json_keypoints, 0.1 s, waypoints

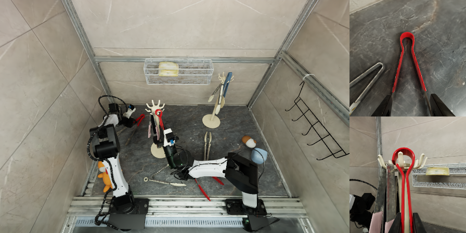R 283 131 332, 86 35 37, 38 -92 -2, 15. L 522 379 67, 54 -33 -78, -50 -87 2, 49. Camera -114 72 885, 64 0 -77, 1 -100 1
{"right": {"points": [179.6, 88.4, 287.7, 276.0, 146.6, 332.7, 289.4, 114.4, 332.1]}, "left": {"points": [456.9, 418.1, 159.9, 504.6, 348.9, 67.6, 538.8, 408.5, 66.2]}}

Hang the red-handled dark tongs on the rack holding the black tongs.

{"right": {"points": [180.9, 89.3, 280.9, 279.7, 142.4, 324.6, 287.5, 124.0, 324.7]}, "left": {"points": [456.0, 417.4, 159.7, 503.8, 348.6, 67.1, 538.1, 408.5, 66.1]}}
